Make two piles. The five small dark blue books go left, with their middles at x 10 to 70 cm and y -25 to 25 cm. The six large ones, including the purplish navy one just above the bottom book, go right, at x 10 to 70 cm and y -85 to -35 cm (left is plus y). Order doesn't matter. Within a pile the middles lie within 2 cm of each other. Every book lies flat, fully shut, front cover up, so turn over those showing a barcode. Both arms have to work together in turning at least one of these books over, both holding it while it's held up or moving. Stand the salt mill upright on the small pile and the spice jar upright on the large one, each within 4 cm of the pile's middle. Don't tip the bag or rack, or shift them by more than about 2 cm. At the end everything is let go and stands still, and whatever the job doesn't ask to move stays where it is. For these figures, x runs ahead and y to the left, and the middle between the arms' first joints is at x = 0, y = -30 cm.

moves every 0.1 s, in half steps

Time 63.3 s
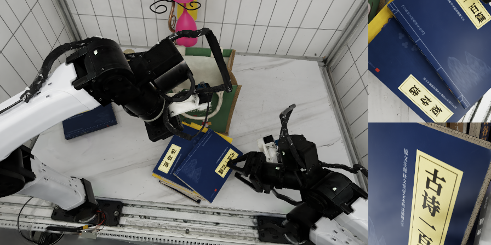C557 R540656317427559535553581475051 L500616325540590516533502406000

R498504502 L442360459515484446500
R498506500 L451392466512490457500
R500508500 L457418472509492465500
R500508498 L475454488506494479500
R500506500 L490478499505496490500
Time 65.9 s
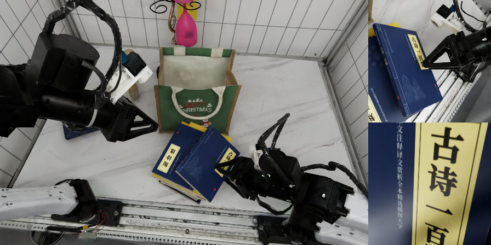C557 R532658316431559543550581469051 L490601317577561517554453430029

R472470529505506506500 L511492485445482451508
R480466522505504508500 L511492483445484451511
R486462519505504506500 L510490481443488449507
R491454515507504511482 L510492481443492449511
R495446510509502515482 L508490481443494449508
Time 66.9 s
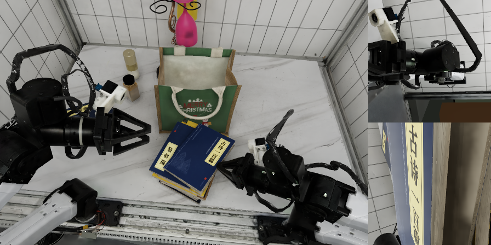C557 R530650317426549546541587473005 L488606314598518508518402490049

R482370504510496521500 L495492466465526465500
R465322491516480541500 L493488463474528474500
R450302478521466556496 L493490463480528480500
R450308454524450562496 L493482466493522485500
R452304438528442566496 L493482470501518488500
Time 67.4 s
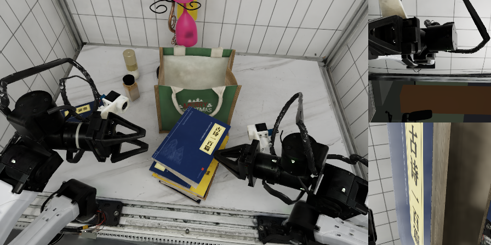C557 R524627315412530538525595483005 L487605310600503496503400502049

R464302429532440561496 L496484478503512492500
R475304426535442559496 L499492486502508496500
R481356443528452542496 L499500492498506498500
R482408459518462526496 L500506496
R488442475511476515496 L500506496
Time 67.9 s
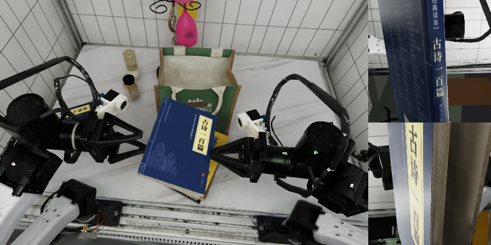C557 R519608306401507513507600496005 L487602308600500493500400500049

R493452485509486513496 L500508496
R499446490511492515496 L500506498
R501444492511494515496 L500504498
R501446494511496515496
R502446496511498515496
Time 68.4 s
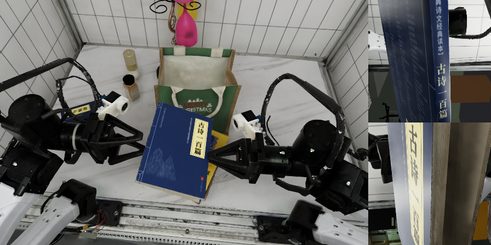C557 R519607304401506509506600496005 L487603308600500492500400501049

R502450498511498513496
R502464500509500509496
R502482500504500504496
hold
R500508502
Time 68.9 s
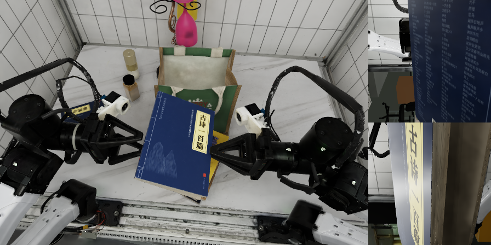C557 R519601304400500508500600501005 L487603308600500492500400501049

R500508502
R500508502
R500508502
R500508502
R500508502
R500506502
R500506502
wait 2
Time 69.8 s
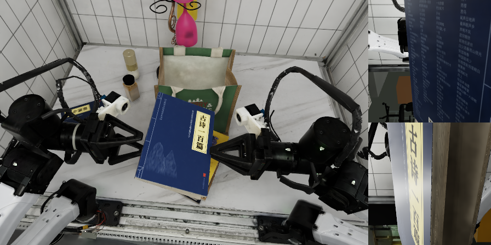C557 R519602304400501508501600500005 L487603308600500492500400501049

hold
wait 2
L526496518504488498500
L551490534506478495500
L568492522506484495490
L572496522504486498490
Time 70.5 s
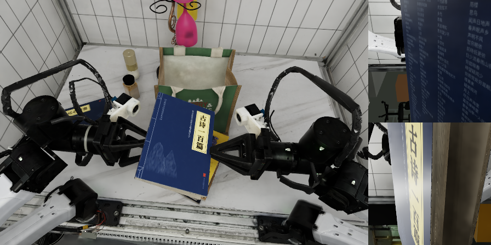C557 R519602304400501508501600500005 L494603306600500490500400502043

L550498516502490500464
L531498505502496500470
L512492503504496498474
L504488502506498495489
R498510498498498498531 L502488502506498495500
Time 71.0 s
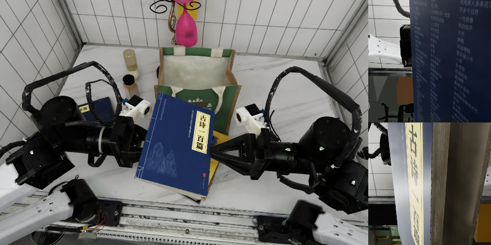C557 R519602304400501508501600500009 L499605307600502492502400503000

R496522496493496495531 L502488500506500495500
R507536489487492489532 L503488506504496498500
R520550480483486485511 L503488510504494496500
R547552486485492485505 L484470550505466488500
R569548488487496489500 L465452585506440481500
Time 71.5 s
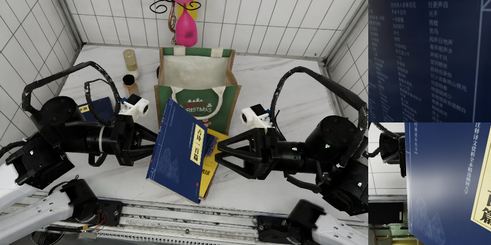C557 R524602304400502509502600500045 L498604310600501500501400503000

R549546506506508475491 L441456624500416478500
R518546520523514462491 L427472647492402479500
R496550522537510442485 L411496654484398481500
R497548534550514431490 L401516655478396482500
R507556536557512421485 L383524647478396482500
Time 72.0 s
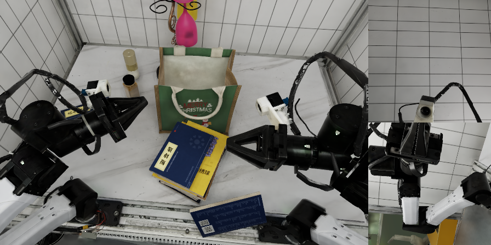C557 R527602308404518520522595522025 L483602337581493558489401503000

R517564531560506412490 L374526638480398482500
R528564526562498408487 L360534623480400484500
R536562521560492406491 L355538609483402485500
R543562514558484405487 L354556593479406490500
R549562508554478405492 L355572581475410494500
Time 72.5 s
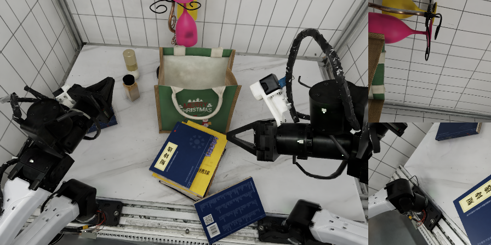C557 R528603313418548532557559557000 L458611359531500595480402506000

R553560503550472405500 L363606562464418503500
R554558499544470406500 L372630550457424510500
R552552495537468414500 L382646531451432512500
R550548496531470421500 L387652516449436515500
R536530499523478444500 L396640499453444514500
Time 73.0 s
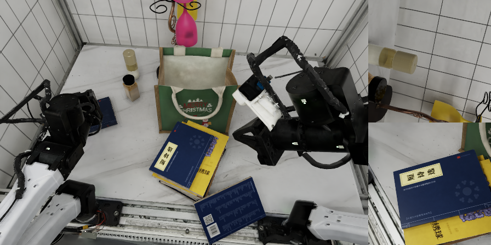C557 R532606315439570537561512578000 L435637368485528595482405525000

R518510502519482464500 L407624488457450512500
R514506501510490477500 L434606482463464511500
R514512497503494484500 L456596482465474509500
R515520491497498486500 L475564484476484506500
R513524489495500486500 L483536489486490503500
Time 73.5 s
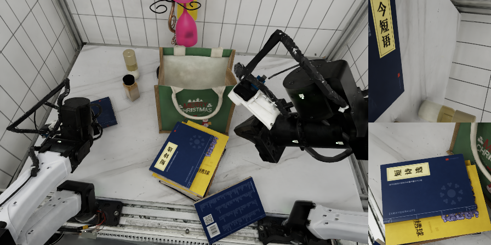C557 R533604316442571540557500582000 L425655366467547582482412543000

R513524491495500488500 L487516491494492503500
R513524489493500489500 L489508493496494502500
R511522491493500491500 L491508493496494500500
R507518493495500492500 L493508493496496500500
R504514496497500494500 L493508495
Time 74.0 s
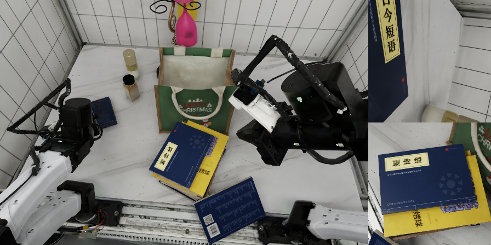C557 R534606315445574539556499583000 L425656366466547581482412544000

R502510498 L495506494
R500508500 L498506496
R498506502 L500504498
R498504502
hold
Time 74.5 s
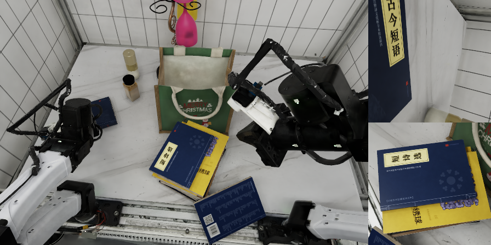C557 R534607314446575538556498583000 L424657365465548580481412545000

hold
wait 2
R519500490496502500500 L544508498479530512514
R536500481490504499500 L588516496456562526509
R554490473492506503500 L628502493445590537514
R563480468495508507500 L646478491445604541506
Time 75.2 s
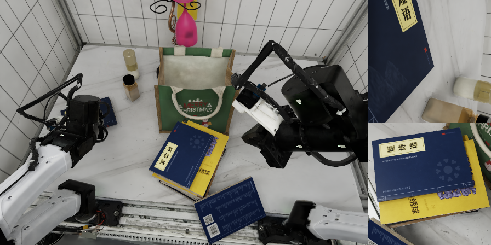C557 R539608314448577538559499581000 L436658365480559578505421561014

R566446472506510520500 L648468475450610543513
R563422480513516529500 L645466459452614544509
R547394510525522536500 L642462443458618546513
R533380535532526539500 L639460433462620546509
R532394561533536531500 L638458422468622543513
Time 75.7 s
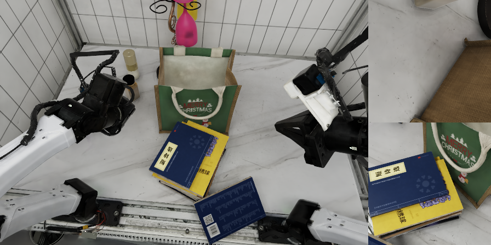C557 R551593315444562555571501570000 L465648359514577563565445552034

R537400573534542525500 L635456416471622541509
R549432574525546514500 L633454410475622538513
R565456579517552507500 L632454408477624536509
R575492574504556500500 L632468402477624534510
R576514566497552494500 L631482398475622532505
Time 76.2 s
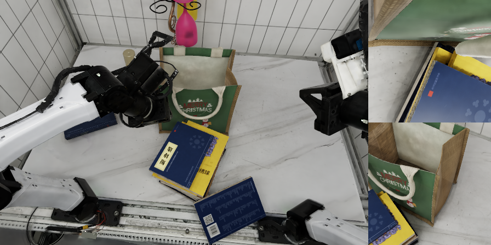C557 R562587327463554576590500544000 L490638347532588536594465501051

R577530551491548493500 L633502388473622533500
R582542545485548493500 L634512382471622531500
R586544539484548495500 L636524376470620527500
R585546531482546498500 L635532372470618523500
R583546525482544500500 L627540368472608519500
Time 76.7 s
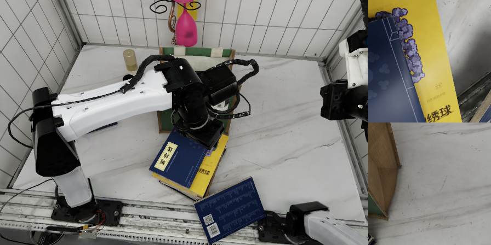C557 R579595336493563578599499510000 L521642328526596498576478439054

R580544519484542501500 L621546369473600514500
R575542513484536501500 L602548383477582508500
R571540510486534503500 L589548398480568504500
R561534505488530503500 L553544441490538499500
R553530503488526505500 L528540477499514494500
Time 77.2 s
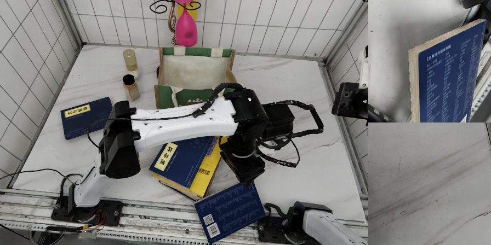C557 R597605339515573567598498480000 L544654309514597478540474412054

R542518502492518503500 L510538495
R534510501496516502500 L512538497499500494500
R516504501498506502500 L518508498499500490500
R504500500 L518490498499500490500
L512484497499502492500
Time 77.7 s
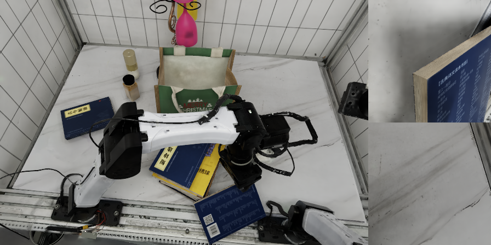C557 R602607339521575563596498471000 L544662309514597479539475411054

R498496502 L508484495497502494500
R498496502 L505484493
R498496502 L505484493
R496496500 L505484493
R496496500 L505486493
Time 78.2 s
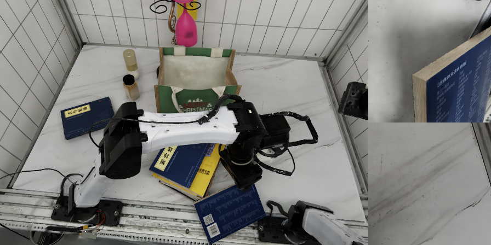C557 R602608339520575563596498472000 L545661309514597479539475411054

R498496500 L504486496
R498496500 L502490496
R500496500 L502490498
R500496500 L500494498
R500496500 L498494500
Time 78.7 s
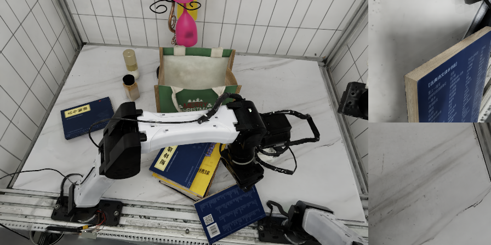C557 R602608339519575563596499473000 L545660308516596477538473412054

R500496500
R500496500
R500496500 L498502498
R500496500 L498504498
L498504500
L498504502
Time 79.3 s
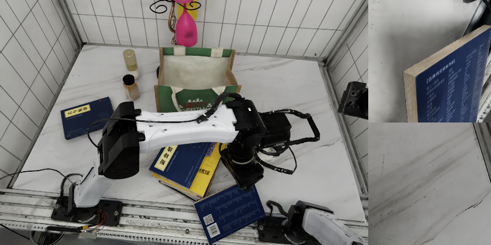C557 R602607339519575563596499473000 L545659308516596477538473412054

L498504500
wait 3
L498504500
hold
L513508489499498488500
L526512478498496474500
L526544478498496482500
L530566481499496492500
L533564485
